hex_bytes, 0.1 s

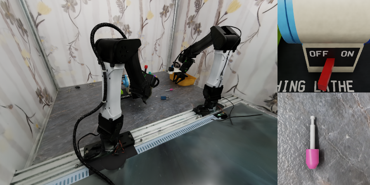R 295 356 832, -43 90 -1, -19 -7 98, 33. L -27 369 680, -38 42 83, 91 1 41, 26. Camera 430, 0 48 88, 100 0 0

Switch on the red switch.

8037FE8048077FB7FEA4F800800800800800800B9F
